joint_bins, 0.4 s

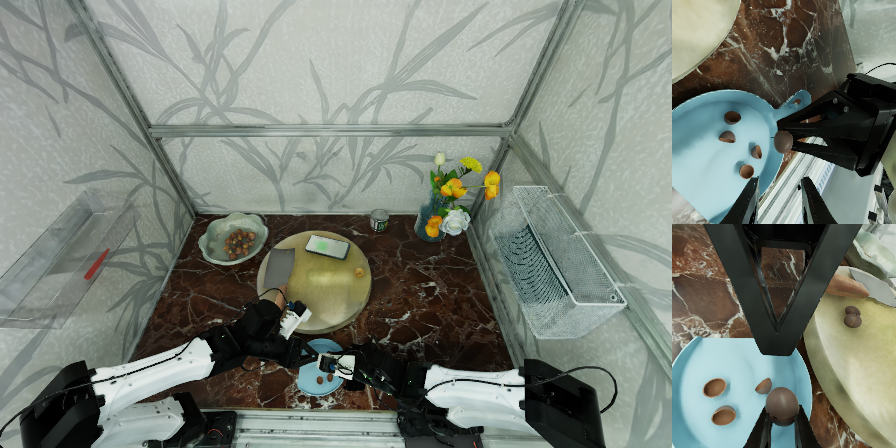R joints 66 57 11 12 7 -23, 135 -50 82, 45 70 -55, 88 -25 39, 18. L joints -49 70 33 -8 29 -36, 134 9 117, -1 -78 -63, -46 -56 69, 30. Camera -112 -62 888, 67 -1 -75, -3 -100 -2

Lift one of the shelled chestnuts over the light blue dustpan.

128 128 128 129 128 128 14 129 128 128 127 129 129 78
